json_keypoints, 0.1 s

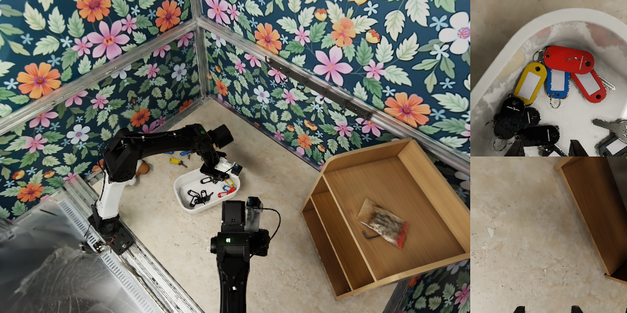R 292 -155 214, 55 -17 -82, 38 -82 43, 33. L 416 145 80, 12 -24 -96, -95 -30 -4, 29. Camera 60 -259 1010, 41 37 -83, 67 -74 0
{"right": {"points": [225.9, -135.1, 312.3, 282.2, -133.6, 203.1, 302.5, -176.8, 225.8]}, "left": {"points": [401.9, 174.2, 195.2, 392.3, 137.8, 78.7, 439.2, 152.6, 80.5]}}

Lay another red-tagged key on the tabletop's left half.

{"right": {"points": [225.8, -134.9, 312.3, 282.0, -133.1, 202.9, 302.6, -176.9, 225.9]}, "left": {"points": [403.3, 165.0, 158.5, 389.5, 130.5, 42.0, 435.4, 144.9, 42.1]}}
